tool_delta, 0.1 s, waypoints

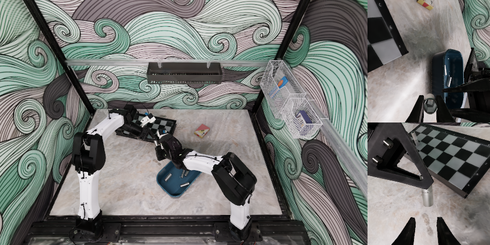R -122 784 493, -53 60 60, 84 25 49, 30. L -157 775 547, 79 61 -9, 51 -72 -47, 16. Camera 909, 0 76 65, 100 -1 0

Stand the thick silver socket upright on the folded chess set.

R480495459480487536501 L533480486532516506484
